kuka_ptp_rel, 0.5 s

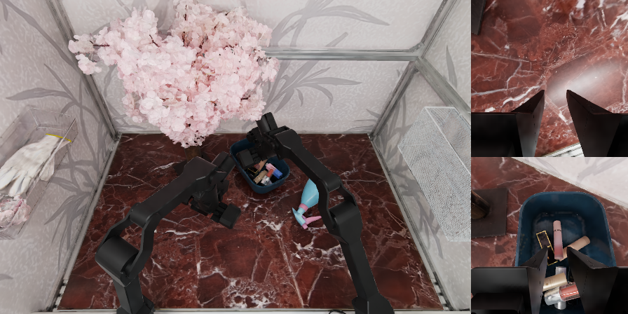R joints 27 140 132 -48 -1 -2, 541 -28 105, 49 26 -83, 48 -87 1, 25. L joints -32 103 84 -69 -1 -2, 290 126 108, 5 -2 -100, -49 -87 -1, 28. Camera -113 56 874, 64 -1 -77, 0 -100 1

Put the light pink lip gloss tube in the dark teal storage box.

R: PTP_REL {A1 -11.05, A2 -11.92, A3 -10.58, A4 -13.09, A5 0.70, A6 0.20}
R: GRIP(26.6)
L: GRIP(28.3)
